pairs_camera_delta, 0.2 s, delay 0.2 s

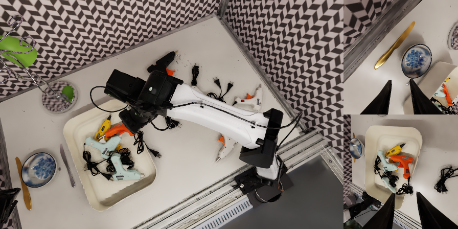R -118 25 586, -38 32 87, 69 -52 50, 43. L -500 263 592, -5 -5 100, 30 -95 -3, 35. Camera 750, 0 -31 -95

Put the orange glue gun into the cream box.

done
